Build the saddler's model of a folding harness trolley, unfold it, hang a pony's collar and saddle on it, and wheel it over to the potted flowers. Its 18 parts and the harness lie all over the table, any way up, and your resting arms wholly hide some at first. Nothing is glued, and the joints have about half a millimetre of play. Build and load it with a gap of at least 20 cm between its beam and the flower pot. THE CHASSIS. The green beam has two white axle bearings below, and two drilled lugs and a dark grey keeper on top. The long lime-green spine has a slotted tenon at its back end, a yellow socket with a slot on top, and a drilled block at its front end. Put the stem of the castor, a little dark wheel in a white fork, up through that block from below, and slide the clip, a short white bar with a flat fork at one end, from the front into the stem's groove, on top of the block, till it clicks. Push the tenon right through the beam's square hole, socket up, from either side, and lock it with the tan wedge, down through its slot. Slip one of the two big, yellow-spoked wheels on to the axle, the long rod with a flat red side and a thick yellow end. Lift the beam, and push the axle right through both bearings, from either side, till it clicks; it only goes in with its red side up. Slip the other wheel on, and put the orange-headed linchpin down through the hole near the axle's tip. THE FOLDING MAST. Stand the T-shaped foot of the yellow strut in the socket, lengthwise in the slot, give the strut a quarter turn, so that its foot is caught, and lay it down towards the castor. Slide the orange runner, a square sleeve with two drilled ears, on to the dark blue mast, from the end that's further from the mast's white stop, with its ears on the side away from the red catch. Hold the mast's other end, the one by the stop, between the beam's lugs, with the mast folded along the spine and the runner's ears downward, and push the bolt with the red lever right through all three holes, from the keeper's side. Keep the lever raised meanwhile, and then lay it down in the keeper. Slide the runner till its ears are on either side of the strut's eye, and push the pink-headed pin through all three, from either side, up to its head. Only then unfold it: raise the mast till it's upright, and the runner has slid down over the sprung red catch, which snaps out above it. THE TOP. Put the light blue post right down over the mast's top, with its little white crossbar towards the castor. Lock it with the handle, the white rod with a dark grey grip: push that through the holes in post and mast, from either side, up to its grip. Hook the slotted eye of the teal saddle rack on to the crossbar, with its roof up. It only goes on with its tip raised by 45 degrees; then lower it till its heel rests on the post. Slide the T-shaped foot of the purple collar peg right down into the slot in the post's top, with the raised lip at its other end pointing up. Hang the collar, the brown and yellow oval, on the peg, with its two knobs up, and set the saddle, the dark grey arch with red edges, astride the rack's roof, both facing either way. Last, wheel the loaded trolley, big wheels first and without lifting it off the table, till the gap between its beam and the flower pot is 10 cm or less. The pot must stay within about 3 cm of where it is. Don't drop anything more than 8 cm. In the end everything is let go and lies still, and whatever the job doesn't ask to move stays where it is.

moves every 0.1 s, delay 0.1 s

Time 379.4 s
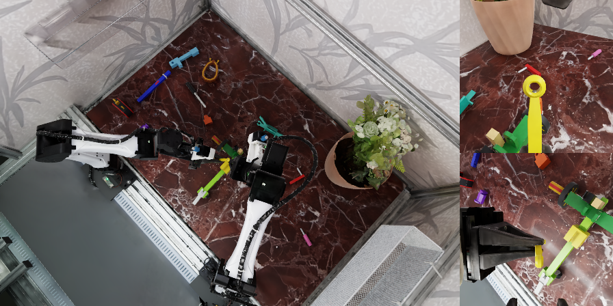C578 R504727287457581541584553484025 L495748293593530480478505403007

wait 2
R499504502
R497506503
R497508505500501501500
R496508507
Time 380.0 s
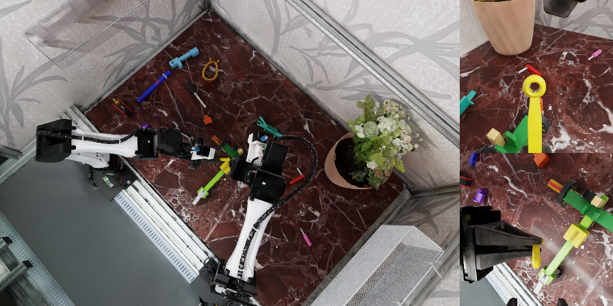C578 R504728286456581540583553483025 L495748293593530481478505403007

R494506508
R493504508502501500500
R493503508
R494502507
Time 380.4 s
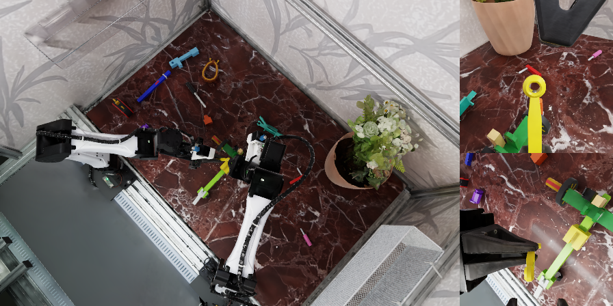C578 R503732288456581538582554481025 L495748293593530481478506403007

R494502507503501499500
R494502507503501499500
R493501507503501499500
R494499507504501498500
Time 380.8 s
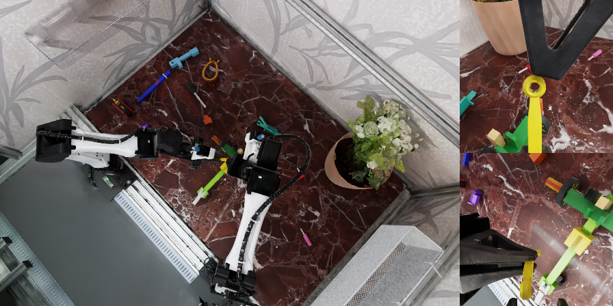C578 R502736290455581538582554480025 L495748293593530481478505403007

R495497506504501498500
R496497505504500498500
R496496505504500498500
R496495504504500498500
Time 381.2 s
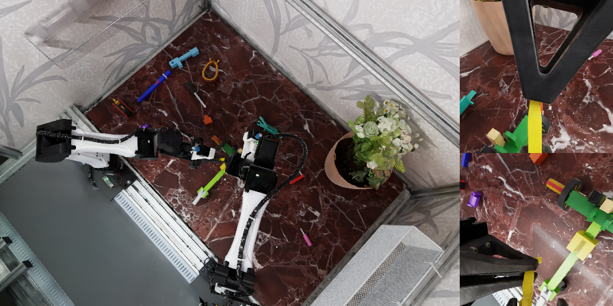C578 R500738291455581538581555480025 L495748293593530481478505403007

R496496503503500498500
R496496503503500498500
R497495502503500498500
R497494502503500498500
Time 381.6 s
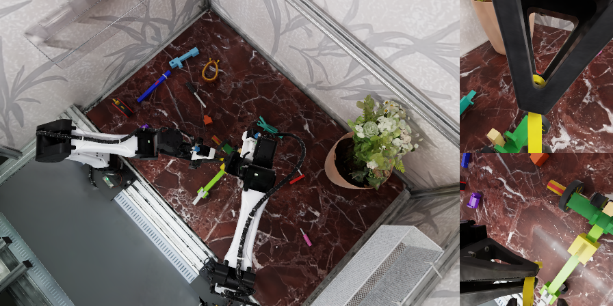C578 R500740292455580539581555480025 L495748293593530481478505403007

R498493501503500497500
R498492501503500497500
R499492500503500497500
R499492500503500498500
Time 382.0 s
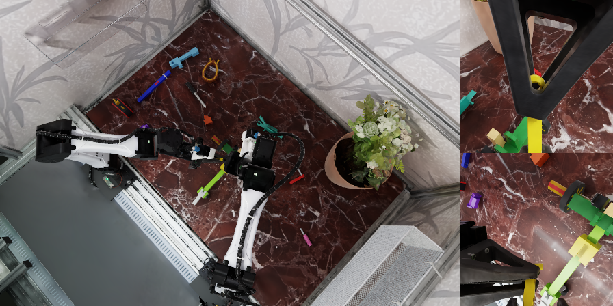C578 R499740292455580539581555480025 L495748293593530481478505403007

R500492500503500498500
R500493499502500498500
R500494499
R500496500
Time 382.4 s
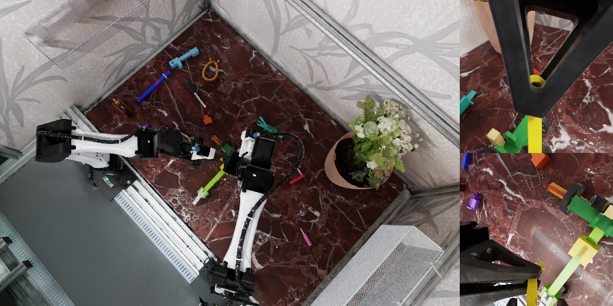C578 R499739292456581540582554481025 L495748293593530481478505403007

hold
hold
R500499500501500500483
R500499500501500500483
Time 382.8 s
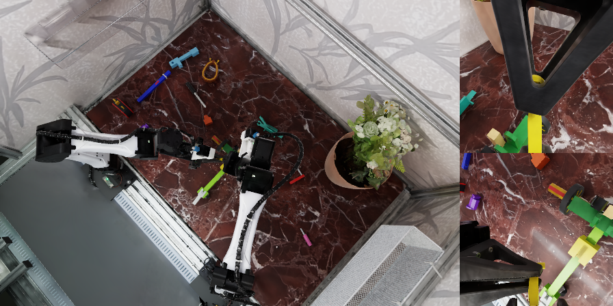C578 R499738292457581540582553481020 L495748293593530481478505403007

R500499500500500500492
hold
hold
hold
R501500500500501500493
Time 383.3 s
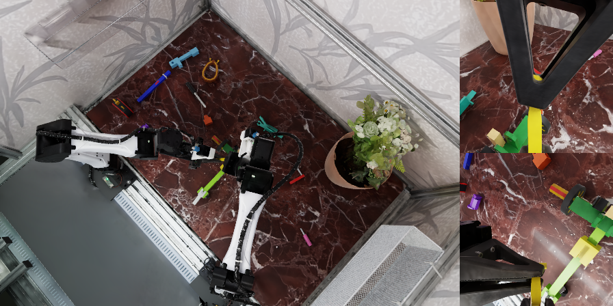C578 R499738292456580540582554482008 L495748293593530481478505403007

R501500500500501500493
R501500500500501500493
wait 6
L500500500500500500514
L500500500500500500514
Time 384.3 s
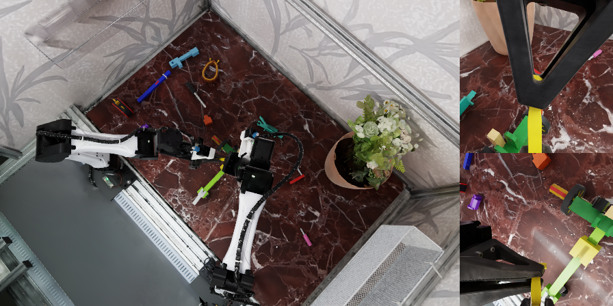C578 R499738292457580540582554482007 L495748293593530481478505403008

L500501500500500500511
hold
R498502500
R498502500
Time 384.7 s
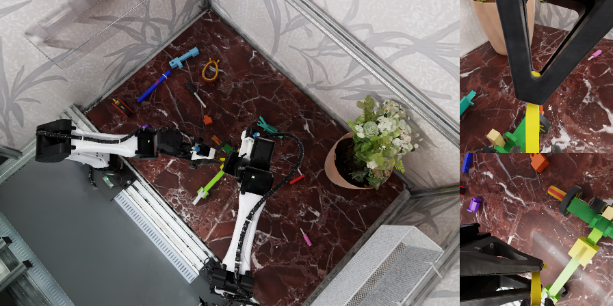C578 R499738292458581541582553480007 L495748293593530481478505403019

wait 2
L494499501
L488497502
L483496503
L479501502
L478507500500502504500
L478511500499502506500
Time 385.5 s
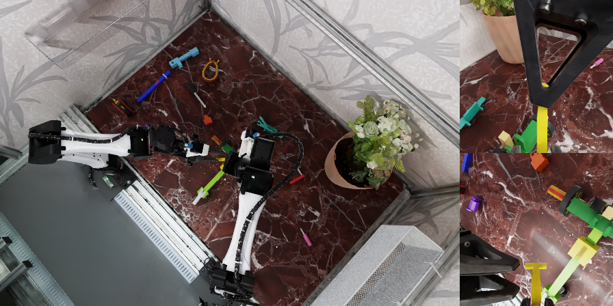C578 R499738292458581541583553481007 L491742295595525483480507402019

L482515501502504509500
L487519503505506512500
L492531507508511516522
L496536511510515519522
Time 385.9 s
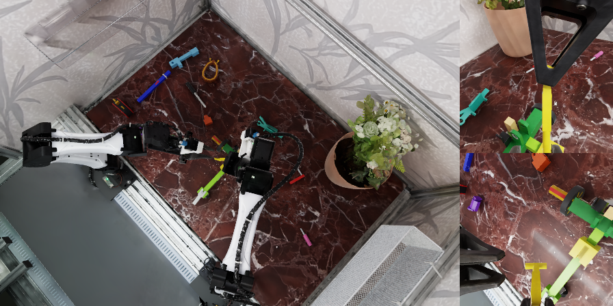C578 R499738292457580541582553481007 L487743298594530482479508403024

L497543514510519519512
L494549513508521520500
L491543505505520516500
L490539505502521513500
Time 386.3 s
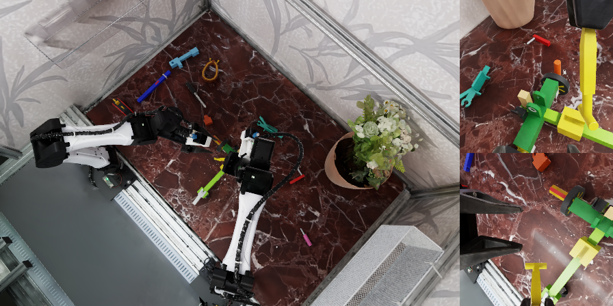C578 R499738292457580541582554481007 L488753307585547477468513406040

L489537507500522511500
L490537511499522510500
L488539511495522507500
L485537510492523505500
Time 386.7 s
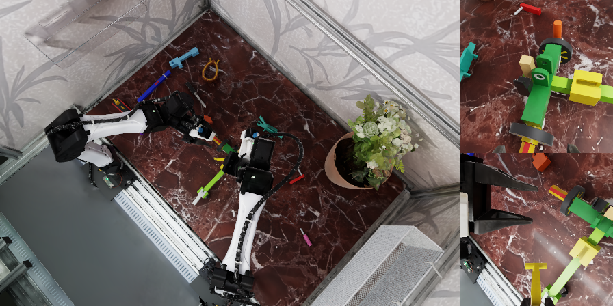C578 R499738292457580541582554481007 L487764315576556467453511412040

L485533509490521503500
L487523502490518501500
L488516497489516498500
L489512496488514497500
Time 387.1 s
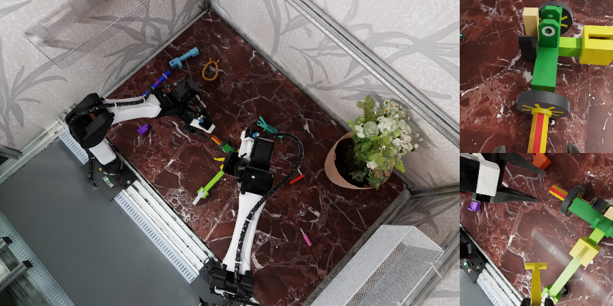C578 R499738292457580541582554481007 L485773323568557455441506419040

L490512499487511497500
L490511498487509497500
L490508494487508498500
L491506493487507498500
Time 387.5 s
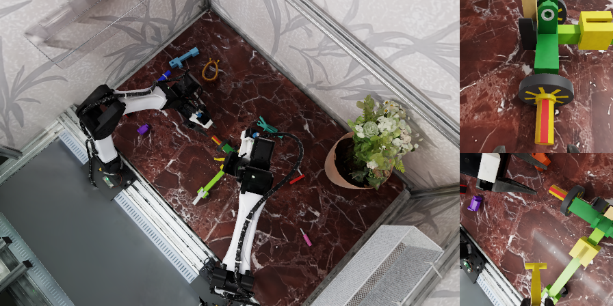C578 R499738292457580541582554481007 L484777327567552447436505424040

L492504491488506499500
L493505492488505498500
L494505492487505498500
L496506494486504497500
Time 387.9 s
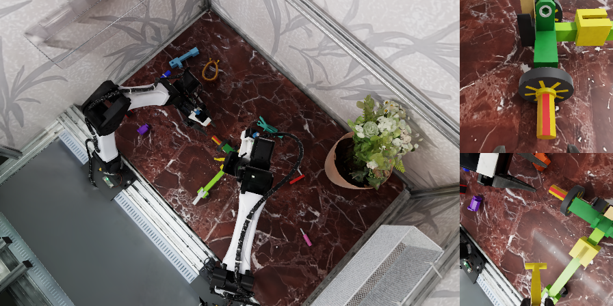C578 R499738292457580541582554481007 L484778328567548443433505426040

L495505493487503498500
L495502491488503499500
L495500490490503500500
L495500489490502500500
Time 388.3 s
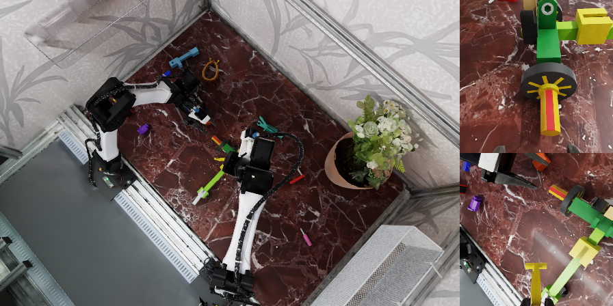C578 R499738292457580541582554481007 L484780329567543440432504427040

L494501489490502501500
L494502489490502502500
L494503490492501503500
L495502493494501502500
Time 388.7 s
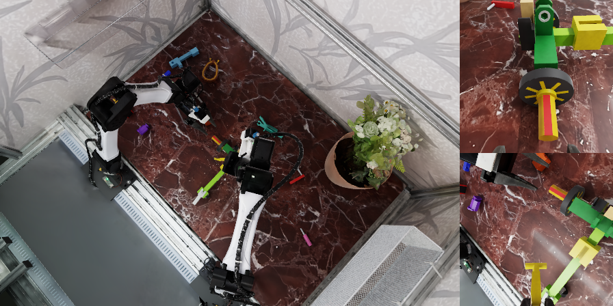C578 R499738292457580541582554481007 L484780328567540438431502428040

L497500496497500501500
L498501497
L498502499
L499502499
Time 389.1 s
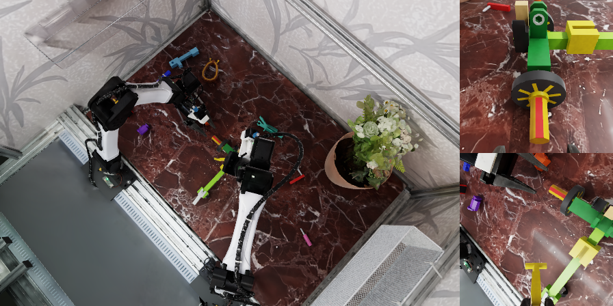C578 R499738292457580541582554481007 L483779327566538436431499428040

hold
hold
hold
hold
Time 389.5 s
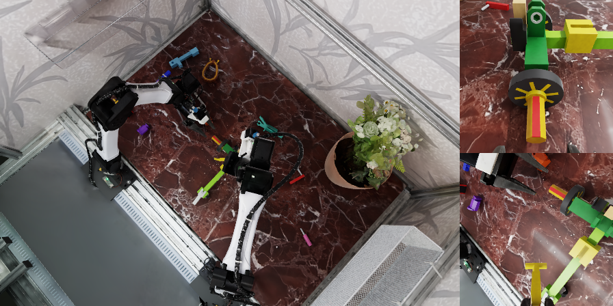C578 R499738292457580541582554481007 L483780326566538436431498428040

hold
L502501498
L504502495
L505502494
L507501495
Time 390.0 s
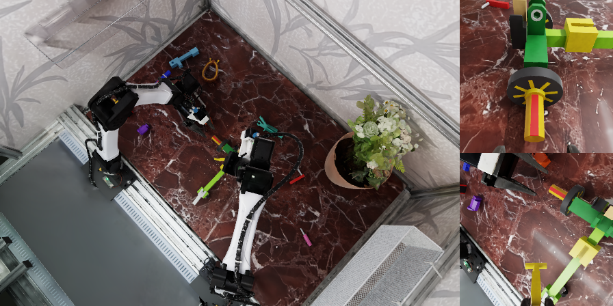C578 R499738292457580541582554481007 L482781326566538436432496427040

L509500495
L509500496
L508500496
L508501497502501498500
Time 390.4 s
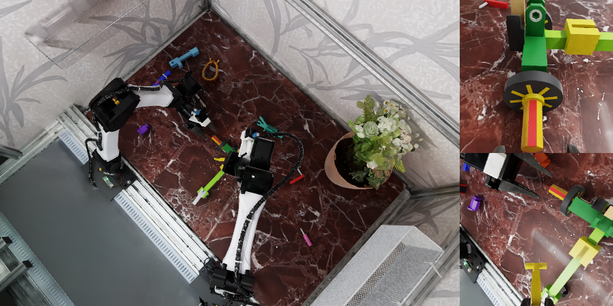C578 R499738292457580541582554481007 L484782324566538435432496427040

L508502496503501499500
L508502496503501499500
L508503495
L507505496
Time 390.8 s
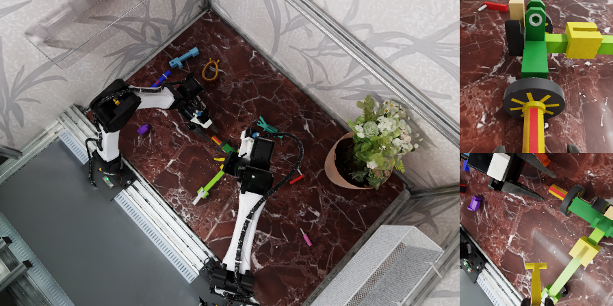C578 R499738292457580541582554481007 L486781323566537435431497428040

L507505496
L507506496
L508507496
L508507496
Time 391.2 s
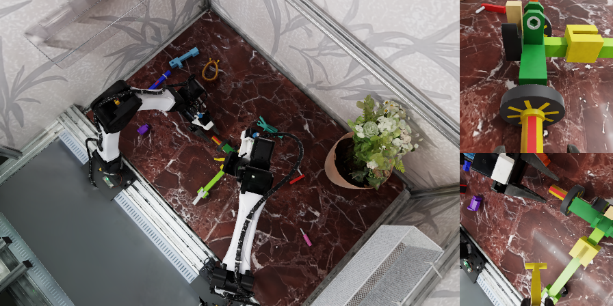C578 R499738292457580541582554481007 L487782321566537435431497428040

L508507497
L508508497
L508508497
L508508497
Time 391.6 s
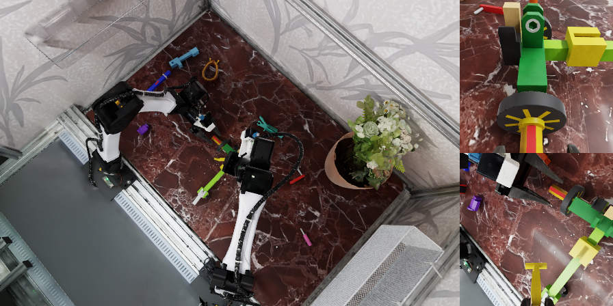C578 R499738292457580541582554481007 L488782320566537434430497428040

L508508497503499500500
L508508497503499500500
L508508497503499500500
L509507498503499500500
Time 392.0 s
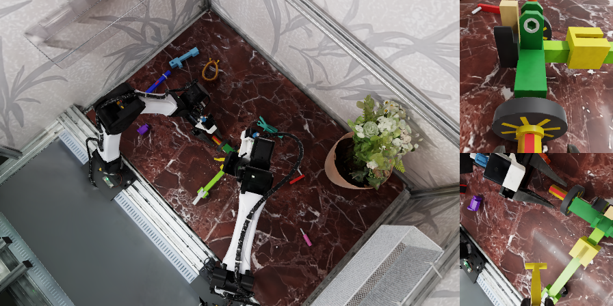C578 R499738292457580541582554481007 L490784318566537434430497428040

L507506500503499500500
L506505501503499500500
L504505501503499500500
L503505501503499500500
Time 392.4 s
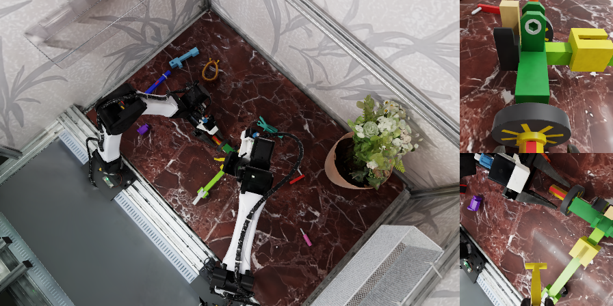C578 R499738292457580541582554481007 L491784318566536435431497428040

L503505501503499500500
L503505501503500500500
L503504501503500500500
L502503501
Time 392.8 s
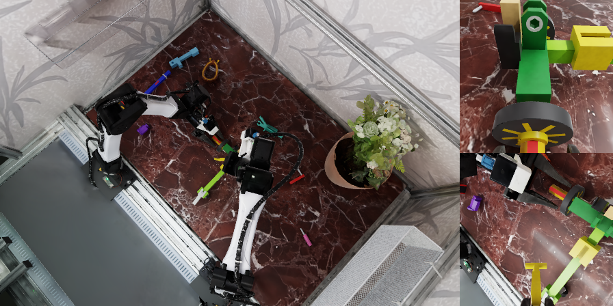C578 R499738292457580541582554481007 L491785317566537435431497428041

L502500501
L502499501
L502498501
L502498501
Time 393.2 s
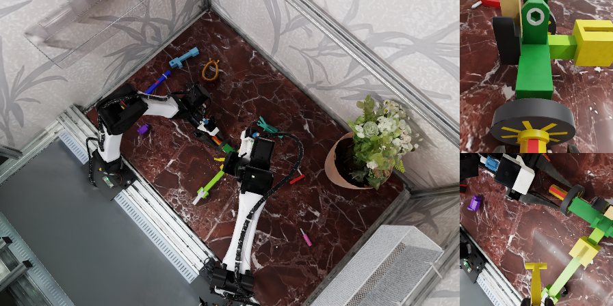C578 R499738292457580541582554481007 L491786318566539436431498427041

L501498501
L501498501
L501498501
hold
hold
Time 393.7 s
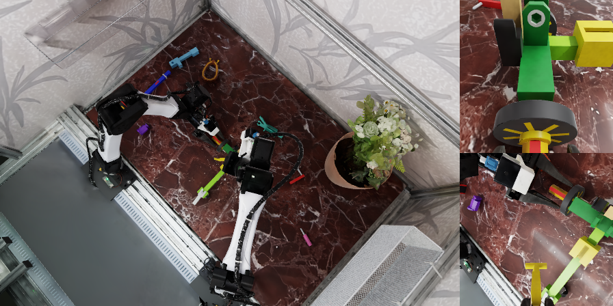C578 R499738292457580541582554481007 L492785318567538436431499428041

hold
hold
L499500499499500501460
L499500499499500501460
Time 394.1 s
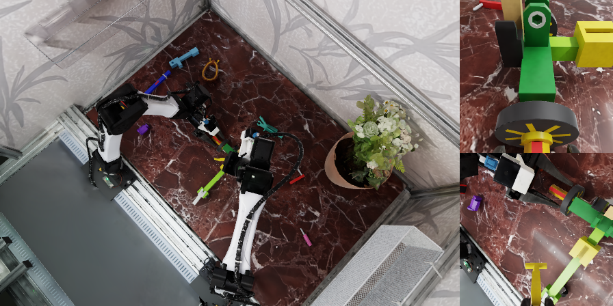C578 R499738292457580541582554481007 L492785318567538436431499428030

L500500499499500500481
L500500500500500500484
L500500500500500500484
L500500500500500500484
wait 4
R500497500501496497494
R500494500501493494494
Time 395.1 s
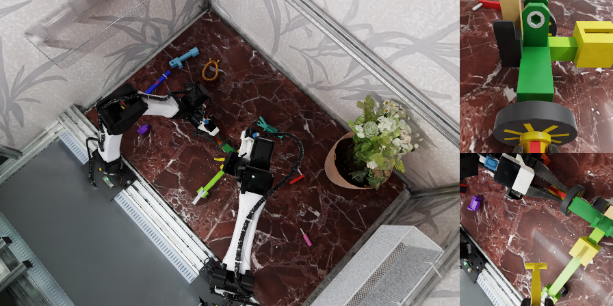C578 R499738292457581541582554481007 L492785318566538436431499428016

R500493501502488490494
R499492501504483486494
R498497498504479484494
R498501497503477483494
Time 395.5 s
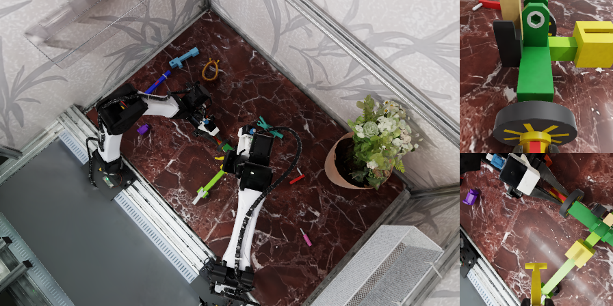C578 R499736293459583538588547491007 L492785318566538436431499428016

R499505497503477483494
R499507498503476483494
R499509497503475483494
R500510498503475483494
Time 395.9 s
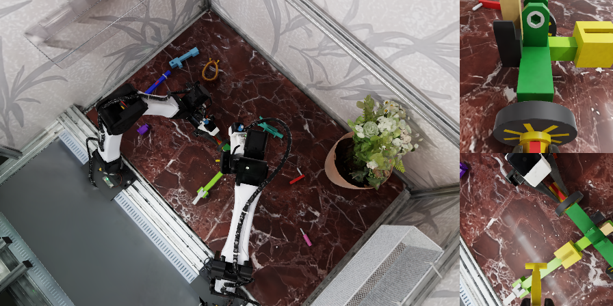C578 R498738293464587532593535511007 L492785318566538436431499428016

R500511499503475483494
R501512499503475483494
R501512500502474484494
R501513500502474484494
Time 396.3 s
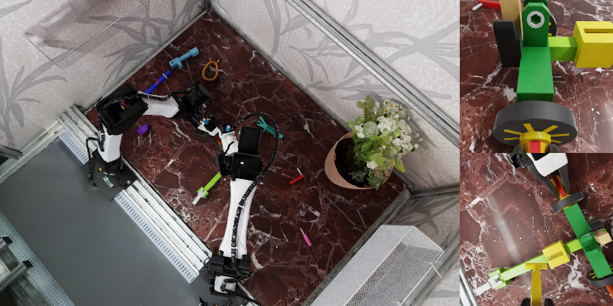C578 R497742293470592526592521534007 L492785318566538436431499428016

R501515501502474484494
R500516500501473485494
R501517499501474486494
R502520499500476487494
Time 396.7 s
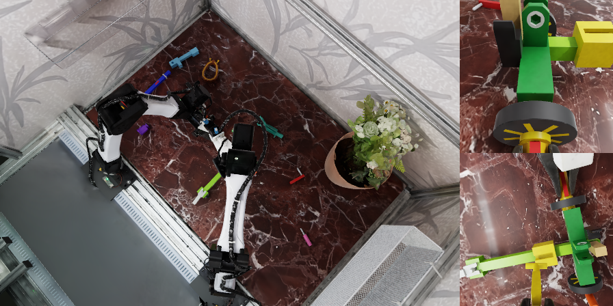C578 R496746293476595521583509555007 L492785318566538436431499428016

R502518499500481489494
R502516500500484491494
R502514501500489494494
R502514501500493496494
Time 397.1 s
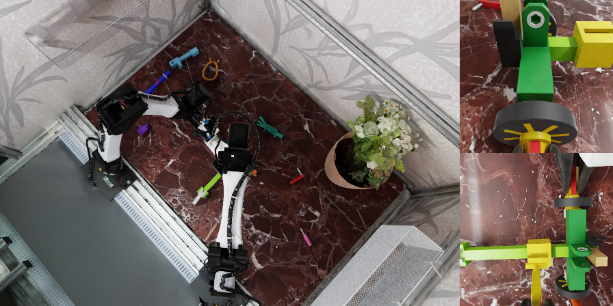C578 R497750292481597517572502569007 L492785318566538436431499428016

R501513500499496497494
R501512500499497498494
R502510501
R502511500
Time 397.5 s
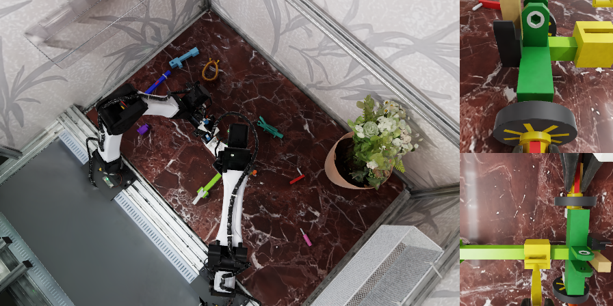C578 R497753292482597516570501571007 L492785318566538436431499428016

R501509500
R501506500
R501502500
R501502499
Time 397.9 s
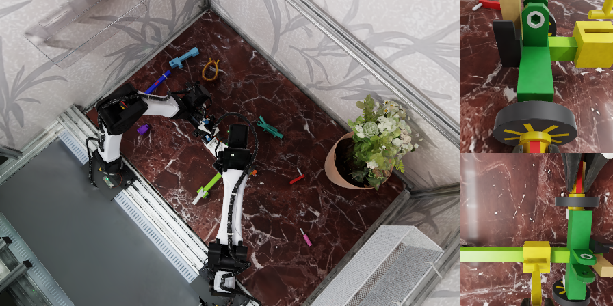C578 R497755293482597516570501572007 L492785318566538436431499428016

R501502498
R501502498
hold
hold
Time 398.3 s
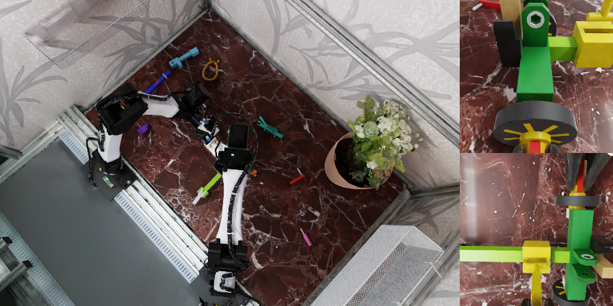C578 R497756292483597515569501572007 L492785318566538436431499428016

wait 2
R499501500
R497503501
R497504501
R496504502
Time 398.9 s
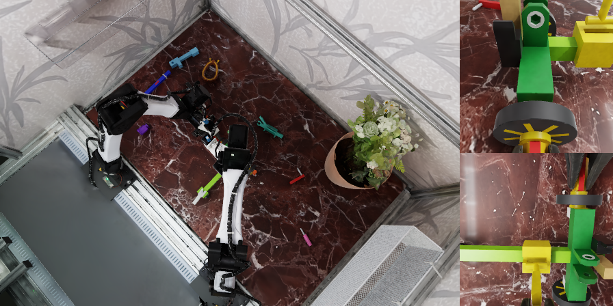C578 R497757292483597515569501573007 L492785318566538436431499428016

R497502502
R498500502
R498498501
R499498501
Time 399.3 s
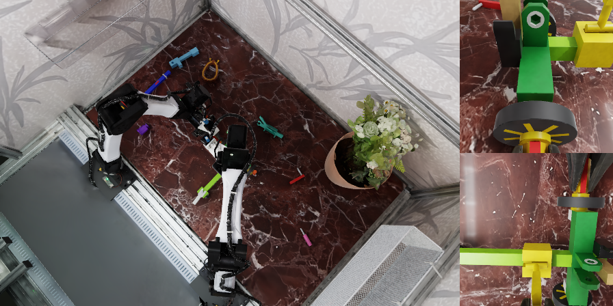C578 R497758293483597515568501573007 L492785318566538436431499428016

R498498500
R498498500
R498498500
R499498500
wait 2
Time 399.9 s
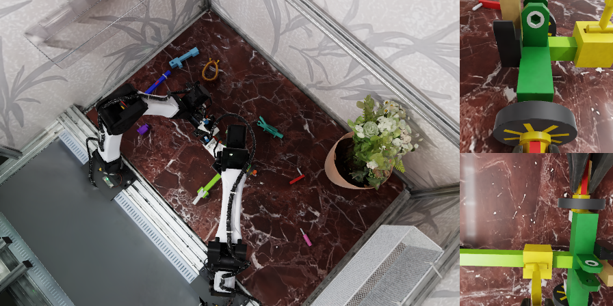C578 R496758293483597515568501573007 L492785318566538436431499428016

R502498501
R504498501501502500494
R504498501
R504498501
R504498500
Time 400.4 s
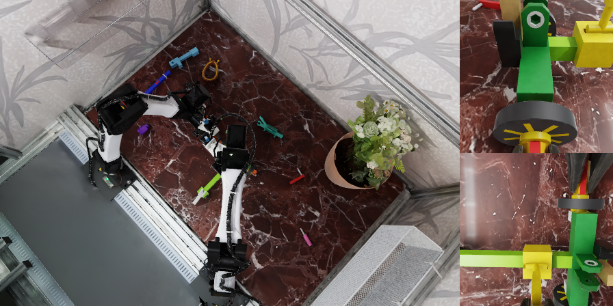C578 R496758293483597515569501572007 L492785318566538436431499428016

R504498500
R502498500
R502498500
R502498500
R502499500
R501498499
R501498499
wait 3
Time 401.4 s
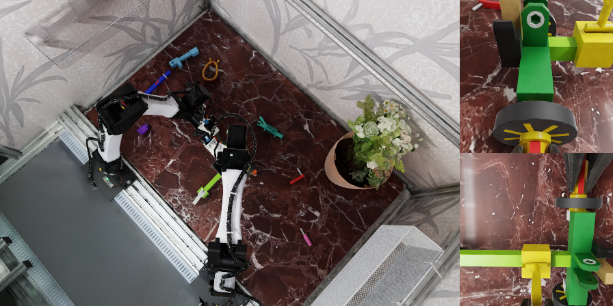C578 R497758293483597516569500572007 L492785318566538436431499428016

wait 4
R501501499
R501501499499500499494
hold
hold
hold
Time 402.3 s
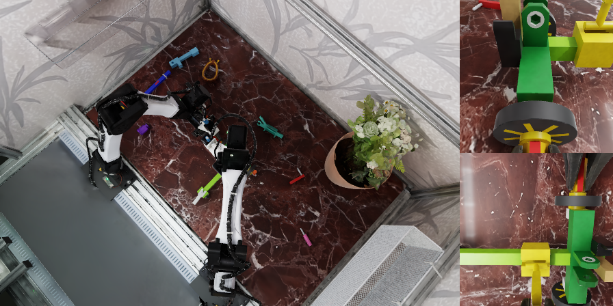C578 R497758293484597516570500572007 L492785318566538436431499428016

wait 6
R498500500
R496500499499499500494
R496501499
R497501499
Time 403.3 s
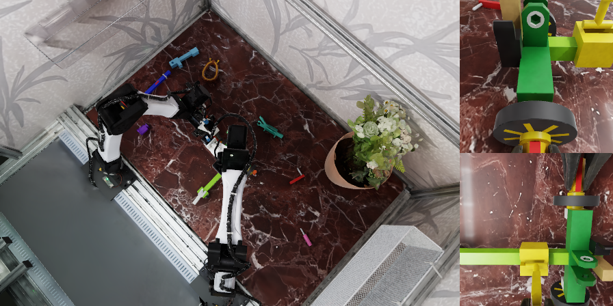C578 R497757293484597516570499572007 L492785318566538436431499428016

R497502499
R497502498
R497503499
R497504499
R497505499
R497506499
R498507499
R498508499
R498509498
R498510497
R498509497
R498507498
